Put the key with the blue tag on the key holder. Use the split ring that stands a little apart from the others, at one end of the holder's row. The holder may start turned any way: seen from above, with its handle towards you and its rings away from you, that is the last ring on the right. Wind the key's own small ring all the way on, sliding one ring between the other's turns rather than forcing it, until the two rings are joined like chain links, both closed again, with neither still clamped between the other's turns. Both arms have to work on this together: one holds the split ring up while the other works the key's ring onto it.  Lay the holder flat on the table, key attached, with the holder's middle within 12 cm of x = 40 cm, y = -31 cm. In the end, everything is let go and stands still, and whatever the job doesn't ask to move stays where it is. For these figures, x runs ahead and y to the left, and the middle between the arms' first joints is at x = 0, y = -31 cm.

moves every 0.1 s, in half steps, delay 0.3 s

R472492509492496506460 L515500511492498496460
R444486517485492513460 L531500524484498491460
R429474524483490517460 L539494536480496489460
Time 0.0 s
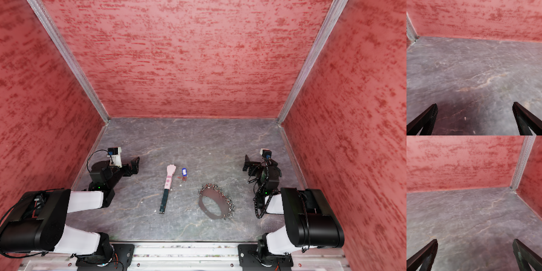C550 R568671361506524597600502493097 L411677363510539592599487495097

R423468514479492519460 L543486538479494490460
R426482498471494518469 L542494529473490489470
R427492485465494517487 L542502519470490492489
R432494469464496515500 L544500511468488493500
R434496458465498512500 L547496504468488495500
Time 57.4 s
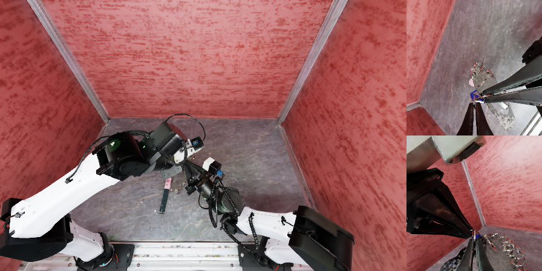C550 R486622326436468570563530572002 L483622326523581553545540420002

R494494492504496502500 L505506504
R493494490504494502500 L504504502
R494492492504494502500 L504502502
R496490491504494502500 L504500499
R496490491504494502500 L504500499
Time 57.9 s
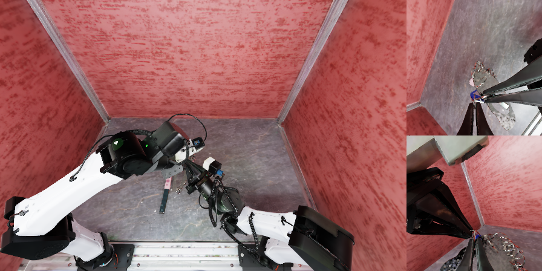C550 R486623327436469570564530571002 L483623327522582553544540420002

R496490491504494502500 L504500499
R497490492504496502500 L504500499
R497494492 L504500499
R498494494 L504500499
R498494494 L504500499
R498496494 L499498496
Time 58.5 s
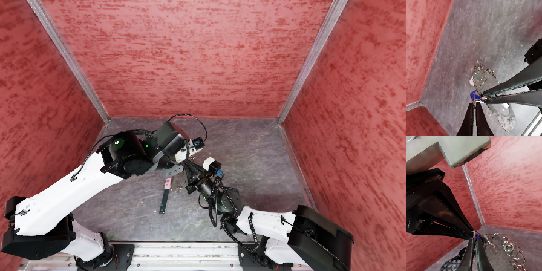C550 R486623326436468570563530571002 L483623327521582553544541420002

R498496494 L496498491
R497496495 L494498492
R497496495 L491496487
R497498495 L489494484
R498502497 L490494485
R497510502 L487484492505498494500
R497512502 L487482495505498494500
R497512502 L486480497507496493500
R497510502 L486478500507496493500
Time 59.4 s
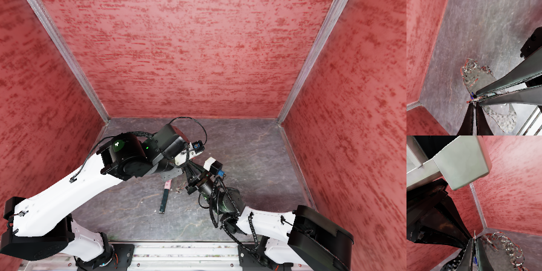C550 R486621325436465568561530573002 L482624325521584551542539418002

R498510504 L487478502508494494500
R501510504 L486478505510494493500
R501508504 L488476508510494493500
R499508503 L488476508510494493500
R501504502 L491474511512494492500
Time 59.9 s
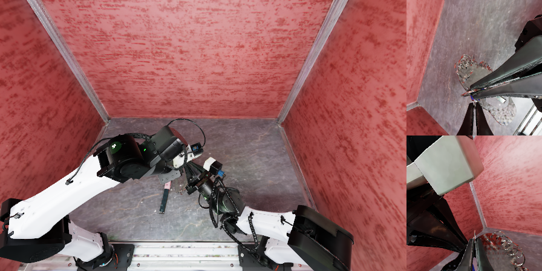C550 R486621325436465568562530573002 L481625323521584549541538417002

L491474511512494492500
L492474513512492492500
L493478515510492493500
L495486513508494497500
L495494513504494499500
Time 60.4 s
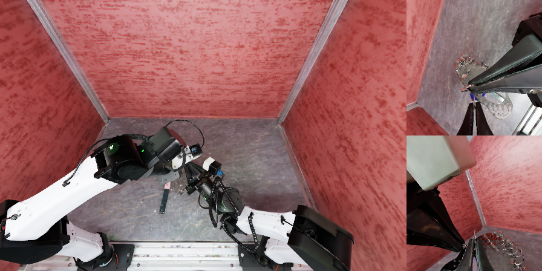C550 R486622326435467569562529573002 L481624322523584549541538417002

L494496512504494502500
L494498509
L496498505
hold
hold
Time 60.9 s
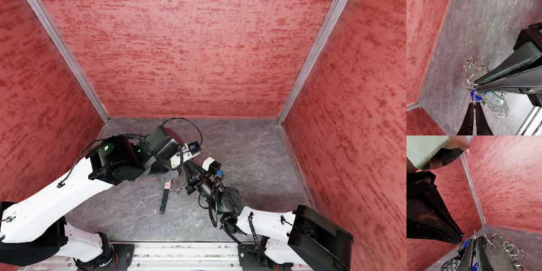C550 R486623326435467569562529573002 L481622323524582552543539419002

hold
hold
L500504500
L499506498
L500508500
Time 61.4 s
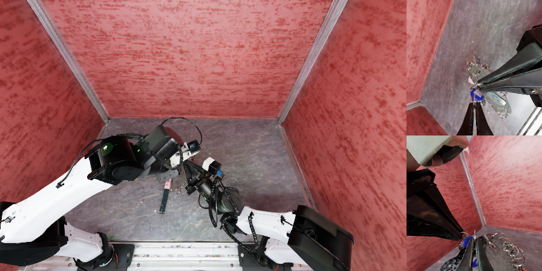C550 R486622326435467569562529573002 L481621323524581553544540420002

L502506499
L502504499
hold
hold
hold
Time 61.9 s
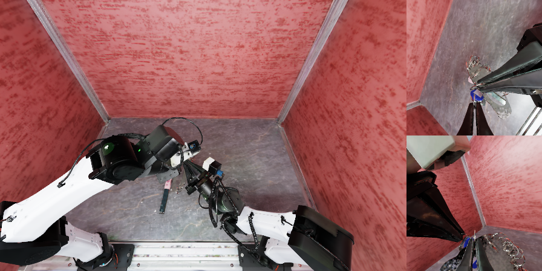C550 R486622326435467569562529573002 L481622323523582553544540419002

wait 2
L498494508
L496488519
R498510501503504493500 L498498521497502502500
R497516502506508488500 L501514519494504509500
R495522503508510483500 L505528511492506513500
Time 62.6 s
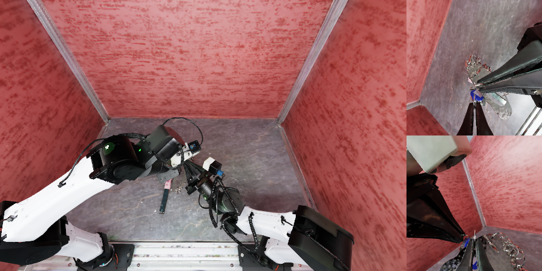C550 R486622326435467569562530573002 L480621324523582553545540420002

R495528506506512481500 L507530507490506514500
R489534505504510481500 L503524505491506511500
R489538505504510481500 L501518504491504508500
R489538505504508481500 L501516504492504510500
R489538505504508481500 L501518504492504510500
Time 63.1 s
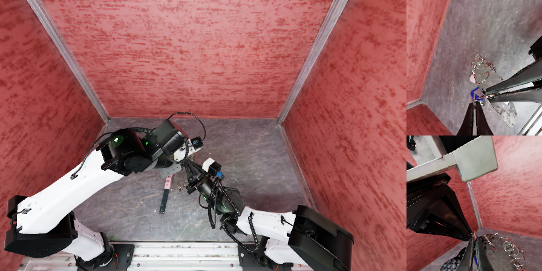C550 R486622326437467570567523571002 L481624328518584551543540419002

R491532504503506483500 L501516502494504509500
R491528501501504487500 L499514498495504506500
R493524500499502491500 L499508496497504502500
R493524500497500492500 L499504496
R493524500497500492500 L501504497
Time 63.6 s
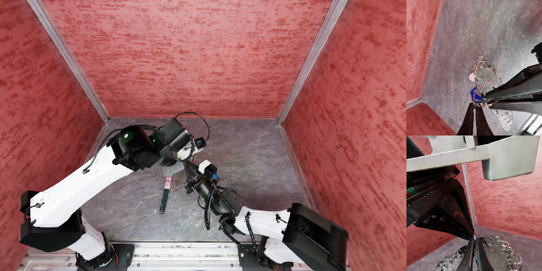C550 R485624327438469572572515568002 L482626329514587548541539417002

R493524500497500492500 L501504497
R493522500498500494500 L501504497
R494518499 L499504498
R497510499 L499504498
hold
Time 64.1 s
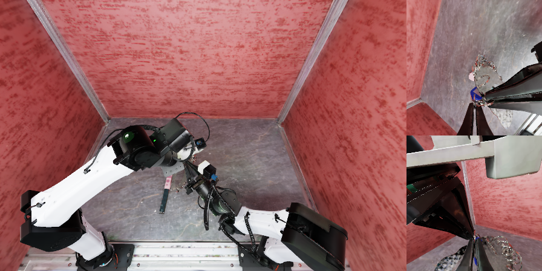C550 R485626327438470573573514567002 L482626329514587548540539417002

R502496499
R502496499
hold
hold
hold
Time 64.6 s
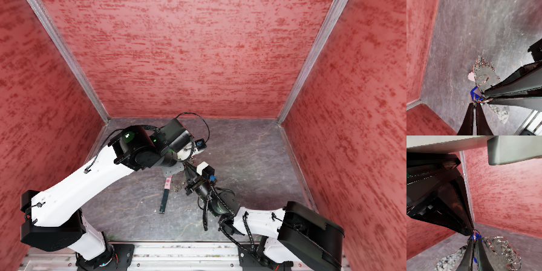C550 R485628327438471573573514567002 L482627328514587546539538416002

L500496500
L500496500
L500496500
L500496500
L500496500
L498496501
L500496500
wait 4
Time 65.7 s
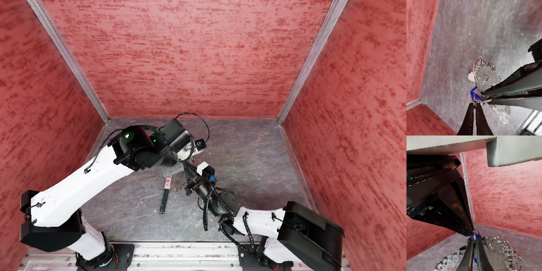C550 R485628327438471573573514567002 L482627328515587547539538416002

L500502500
L501504502
L502504503
L504506502
L504506499
L508508497
L508508494
L510506493
L508504494
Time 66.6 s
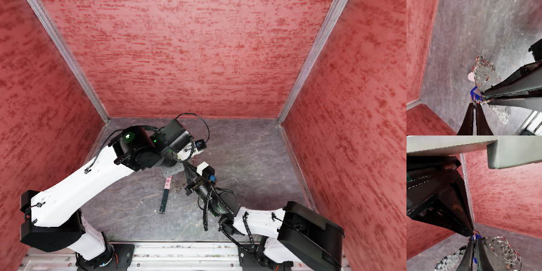C550 R485628327438471573573514567002 L482628328514588546539538416002

L508500494
L509500496
L508500497
L508500497
L508500497
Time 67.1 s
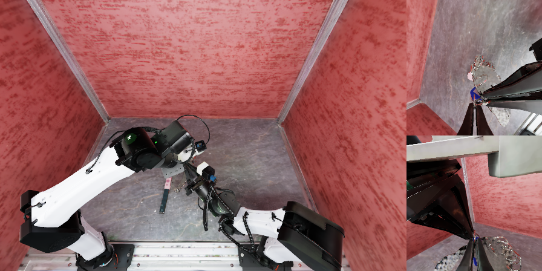C550 R485628327438471573573514567002 L482629328513587547539539416002

L508500497
L508500497
L508500497
L506502498
L506502498
L506500498
L506502498
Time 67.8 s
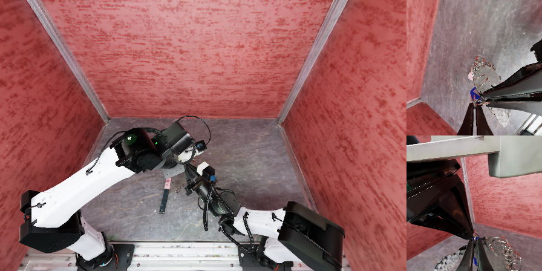C550 R485627327438471573573514567002 L482628328513587548540540417002

L506502498
L504502499
L504502499
L504500499
L503500498
L503500498
L503502498
L503502498
L503500498
L503500498
L503500498
L503500498
L505498497
L504496495
L502496492
L499496491
L498494489
L495496489
L494494487
L493496486
L491496487
L490496485
L491498487
R501502504 L492498488
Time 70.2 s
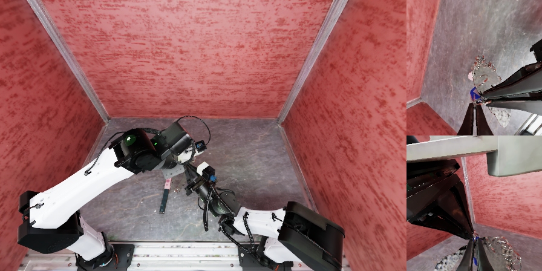C550 R485627326437471572572513568002 L481628328513587548540540417002

R502502503 L492498488
R502502503 L492498488
R501502504 L492498488
R501502504 L492498488
R501502504 L493500490
R501504504 L494502492
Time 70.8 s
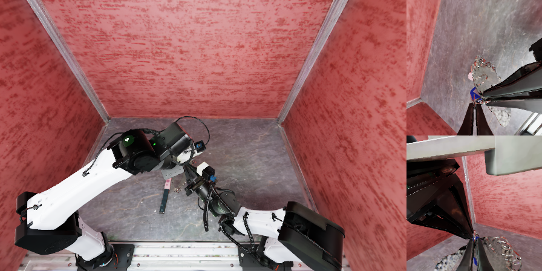C550 R484627326437470572572513568002 L481628327514586549540540418002

R501504504 L494502492
R499504503 L495502493
R499504503 L495502493
R501504504 L497502495
R501504504 L498502497
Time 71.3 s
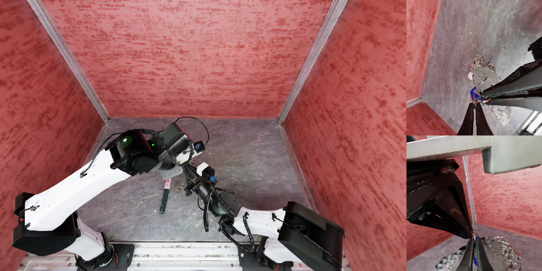C550 R484627326437470571571513569002 L481627327514586548540540418002

R501504504 L498502497
R502504506 L497502495
R502504506 L495502493
R502504506 L494502495
R502504506 L493502493
R503506505 L493502493
R505506507 L492502491
R506506508 L493502493
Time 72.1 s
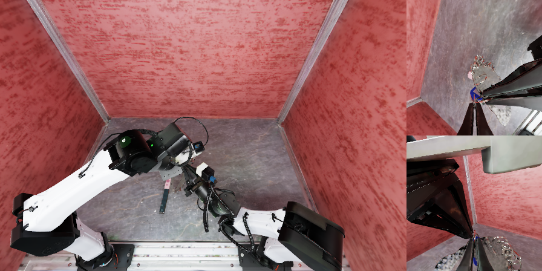C550 R484627325436470571571513570002 L480627326514586548540540417002

R506506508 L494502495
R507506510497506499500 L495502496
R507506510496506498500 L495502496
R507506510496506498500 L495502496
R507506510497506499500 L495502496
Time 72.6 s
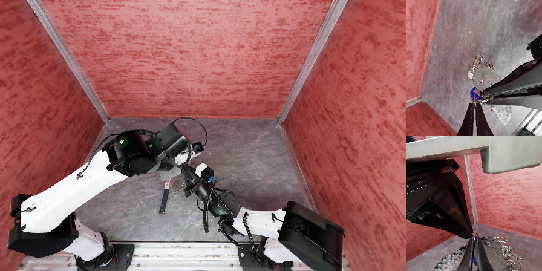C550 R483627325435470570570513570002 L480627326514586548540540417002

R507506510497506499500 L495502496
R507506510497506499500 L495502496
R507506510497506499500 L494502495
R507506510497506499500 L493502493
R507506510497506499500 L490502492
R507506510499506498500 L490502492
R508508512498506497500 L489502491
R510508510496506498500 L489502491
R510508510496506498500 L490502492
R511508512497508499500 L490502492
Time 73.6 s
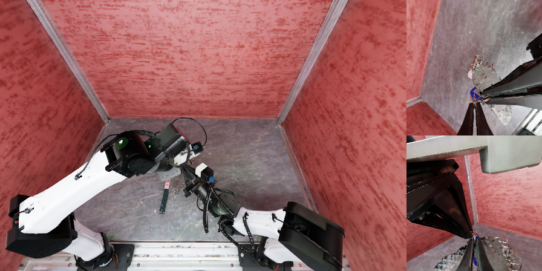C550 R483626325435470570570513571002 L479627326515586549540540418002

R511508512497508499500 L490502492
R511508512497508499500 L490502492
R511508512497508499500 L491502494
R512508514497508499500 L491502494
R512508514497508499500 L491502494
R512508514497508499500 L491502494
R512508514497508499500 L490502492
R512508514497508499500 L486500490
R512508514497508499500 L485500489
R512508514497508499500 L482500488
R512508514497508499500 L482500488
R513508515496510498500 L481500486
R514510517496510498500 L482500488
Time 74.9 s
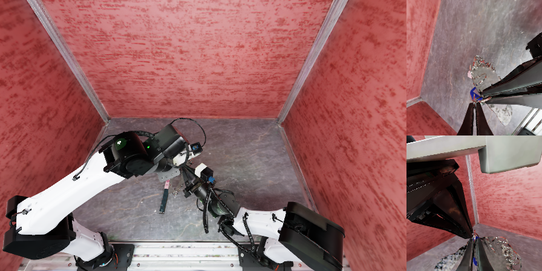C550 R482626324434470569569513571002 L479627325515586549540540418002

R517510517496510498500 L483500490
R517512517496512498500 L486502490496500505500
R517512517496512498500 L486502490496500505500
R518512519496512498500 L486502490496500505500
R518512519496512498500 L486502490496500505500
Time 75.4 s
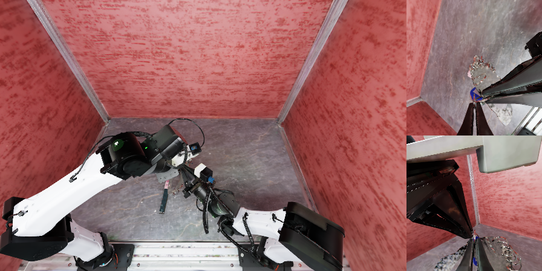C550 R482626324434469568568513572002 L478626325515586549540540418002

R518512519496512498500 L486502490496500505500
R517512517496512498500 L486502490496500505500
R519508516494510502500 L485496489497500502500
R519504516492506506500 L485492486498502501500
R520500515491506508500 L484486484499502498500
R520496515490504510500 L485482481501502497500
R521498517488504511500 L486482483499502496500
R524498520488504511500 L486482483499502496500
R523506523488508508500 L486490487
R523510526491510504500 L486494490
R524514527491512501500 L488498494
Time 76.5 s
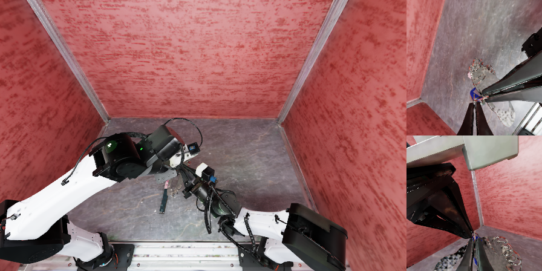C550 R482623322432467565563518575002 L478623323519584550541540418002

R524514527491514501500 L488498494
R524514527493514500500 L488498494
R525514529493514500500 L488498494
R524512527493514500500 L488498494
R524512527493514500500 L488498494
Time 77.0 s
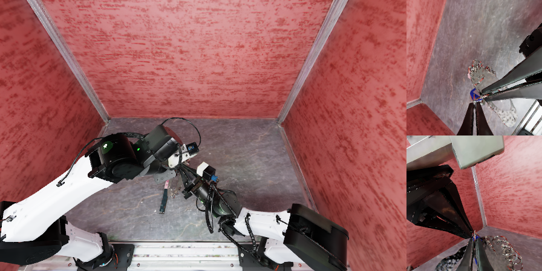C550 R482623322431466565562520576002 L478623323520584550541540418002

R524512527493514500500 L488500494
R524512527493514500500 L488500494
R525512526493514500500 L488498494
R525510526493514500500 L488500494
R525506526492512503500 L489496491502496499500
R525504526492512506500 L490494490507492495500
R527502525491510508500 L492492488511488495500
R528500527490510510500 L494492487513488494500
R529498528488510511500 L496492488513488494500
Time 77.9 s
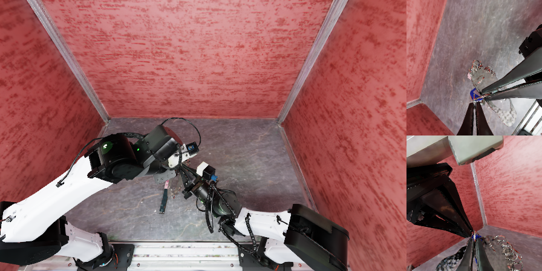C550 R481623322431467564561521576002 L478622322521583552543540419002

R530498530488510511500 L498492489513488494500
R532498532486512512500 L500492490514488493500
R533500533486512512500 L502494492515488494500
R532504536487514509500 L501496494509492496500
R532506536490516507500 L501498494504496499500
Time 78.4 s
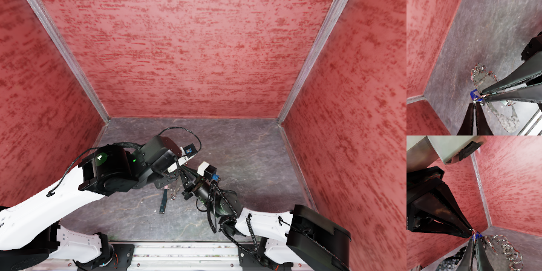C550 R481621320429465561556525579002 L478620321520576561550546427002

R532508539491518504500
R532508539491520504500
R532510539491520504500
R532510539489520502500
R532510539489520502500
